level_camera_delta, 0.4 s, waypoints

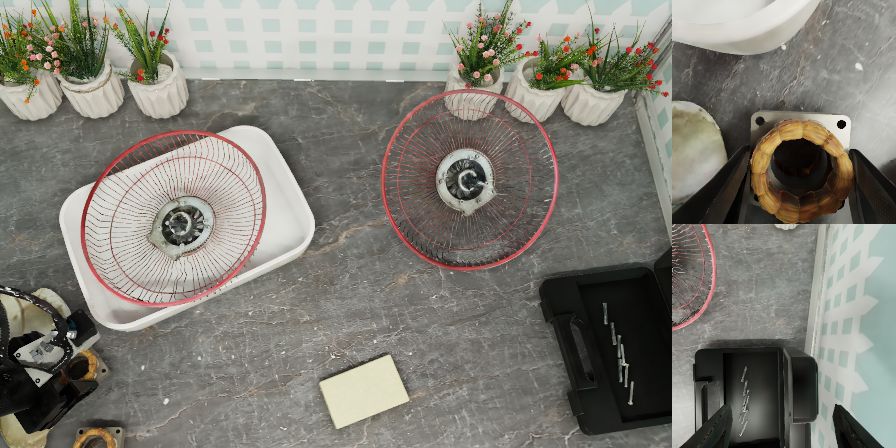R 457 623 297, 9 88 47, 98 -17 12, 69. L -331 827 176, 34 86 39, 65 8 -75, 58. Camera 867, 2 90 43, 100 -2 0

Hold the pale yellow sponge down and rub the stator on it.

R517512501496499499501 L516504488495502490487
